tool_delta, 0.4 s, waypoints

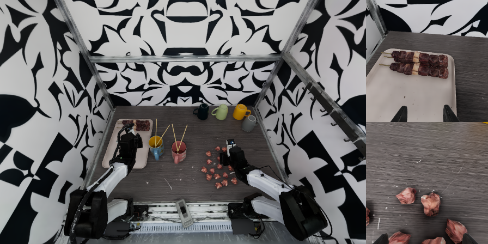R 276 846 430, -3 65 76, 99 -8 11, 77. L -274 752 494, -15 41 90, 99 3 15, 40. Camera 909, 1 78 62, 100 -1 0

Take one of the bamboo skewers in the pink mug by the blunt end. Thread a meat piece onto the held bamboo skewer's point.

R485478479507474498491 L510568469492505504499
